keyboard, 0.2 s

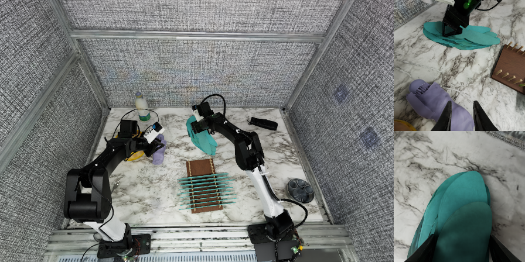R 30 870 709, -30 81 50, 86 1 51, 68. L -156 760 509, 62 63 47, 61 -1 -80, 25. Camera 896, 2 79 61, 100 -3 0

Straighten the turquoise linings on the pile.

R> r5 w1 x2
